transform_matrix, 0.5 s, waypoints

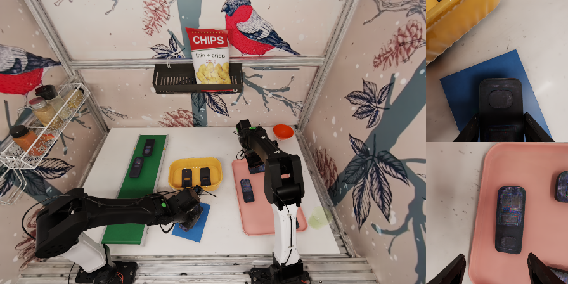R 468 -248 83, 28 -29 -92, -94 -28 -19, 66. L 207 22 41, 36 -27 -89, -54 -84 4, 46. Camera -131 -86 847, 68 4 -74, 4 -100 -1
right matrix: 0.204 -0.939 0.275 0.468 -0.913 -0.284 -0.293 -0.248 0.354 -0.191 -0.915 0.083; gripper: 0.066
left matrix: 0.757 -0.544 0.361 0.207 -0.472 -0.838 -0.273 0.022 0.451 0.036 -0.892 0.041; gripper: 0.046

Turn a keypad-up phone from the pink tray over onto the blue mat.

right matrix: 0.191 -0.967 0.170 0.464 -0.888 -0.244 -0.389 -0.269 0.417 -0.077 -0.906 0.074
left matrix: 0.757 -0.546 0.359 0.208 -0.491 -0.838 -0.238 0.024 0.431 0.003 -0.902 0.027; gripper: 0.036
